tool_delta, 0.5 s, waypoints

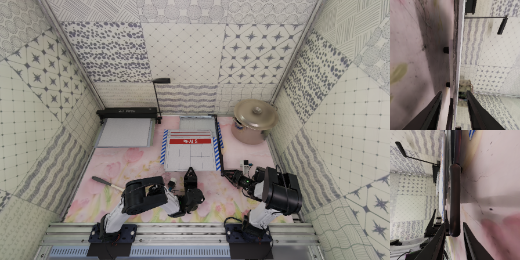R 177 840 388, -79 27 55, 31 95 -1, 32. L -11 829 392, 0 12 99, -3 -99 12, 45. Camera 888, 1 77 64, 100 -1 0

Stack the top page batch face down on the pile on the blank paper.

R500500501500500500499 L499511499498500501455
